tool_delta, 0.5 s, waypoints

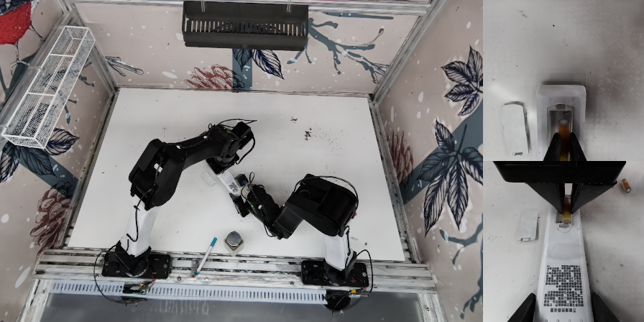R 2 933 400, -53 50 68, 79 0 62, 49. L -66 908 491, -18 96 21, 78 1 63, 10. Camera 945, 1 87 49, 100 -2 0

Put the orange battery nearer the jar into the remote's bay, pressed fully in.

R471504497499488497477 L499499504501500500492
